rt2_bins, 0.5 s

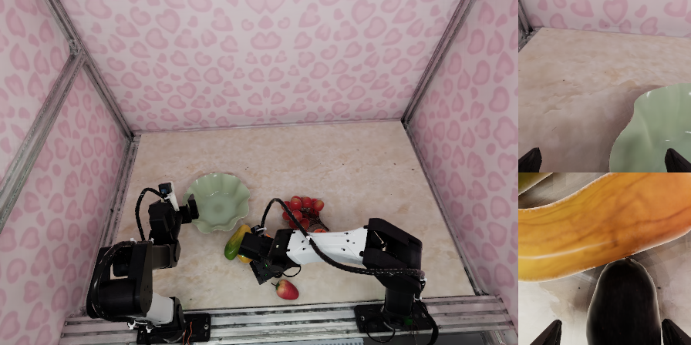R 155 25 28, 19 9 -98, 44 -90 0, 76. L 373 317 86, 92 3 -39, 5 -100 5, 93. Camera -136 47 949, 57 0 -82, -4 -100 -3

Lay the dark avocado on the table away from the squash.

0 128 128 127 129 129 128 79 128 128 128 128 128 128 0
